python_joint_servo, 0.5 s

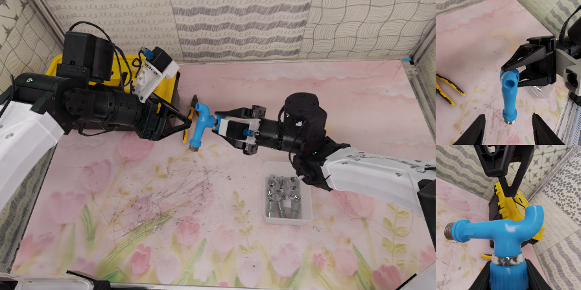R joints 34 102 54 39 -37 -43, 354 46 200, 34 93 -13, 78 -20 59, 37. L joints -13 85 82 -53 38 18, 325 124 261, 28 -71 -64, -74 -59 33, 53. Camera 6 4 703, 50 8 -86, 4 -100 -7
right.servo_j([0.586, 1.775, 0.937, 0.681, -0.641, -0.746])
right.gripper.move(0.037)
left.servo_j([-0.233, 1.482, 1.435, -0.932, 0.665, 0.314])
left.gripper.move(0.053)

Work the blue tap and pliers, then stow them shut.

right.servo_j([0.590, 1.777, 0.934, 0.668, -0.631, -0.744])
right.gripper.move(0.000)
left.servo_j([-0.289, 1.483, 1.375, -0.806, 0.632, 0.242])
